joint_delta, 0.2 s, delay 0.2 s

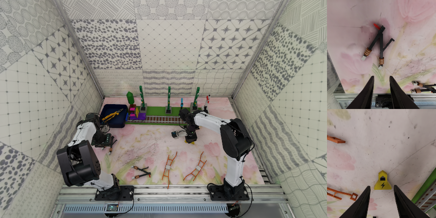R joints 31 112 80 -58 1 -66, 306 -122 47, 0 -1 -100, 99 11 0, 51. L joints 21 87 59 -60 1 17, 241 394 87, 5 -3 -100, 8 -100 3, 33. Camera -135 44 878, 64 0 -76, 0 -100 0

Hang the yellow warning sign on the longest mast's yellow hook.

R499525478544501499501 L500500500500500500499
